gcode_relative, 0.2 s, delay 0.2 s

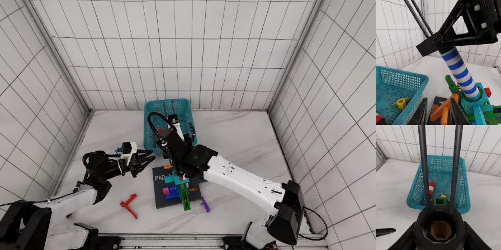R 312 -9 293, 83 19 -52, 22 -97 1, 54. L 279 84 226, 42 -91 -1, -91 -42 1, 26. Camera -123 -60 886, 65 0 -76, 0 -100 0

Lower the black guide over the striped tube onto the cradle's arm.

T1 G91 G1 X-3.3 Y-1.2 Z-5.1 A0.0 B0.0 C0.0 S41.2
T2 G91 G1 X0.0 Y0.0 Z0.0 A0.0 B0.0 C0.0 S26.2
